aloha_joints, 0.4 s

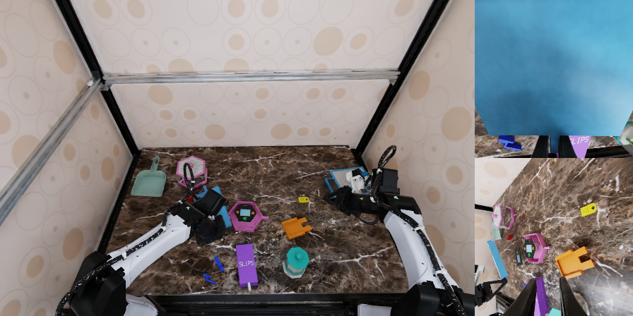R joints -9 76 66 -47 -38 20, 336 -259 212, 52 53 -67, -11 -73 -67, 24. L joints -34 82 60 -49 3 -53, 253 118 114, 24 -23 -94, 27 -91 30, 8. Camera -109 38 907, 67 2 -74, 2 -100 -1
[-0.602, 1.437, 1.051, -0.848, 0.050, -0.933, 0.08, -0.166, 1.332, 1.157, -0.820, -0.655, 0.350, 0.26]

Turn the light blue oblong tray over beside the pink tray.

[-0.670, 1.343, 0.941, -0.544, 0.104, -1.111, 0.00, -0.056, 1.357, 1.135, -0.630, -0.849, 0.619, 0.25]
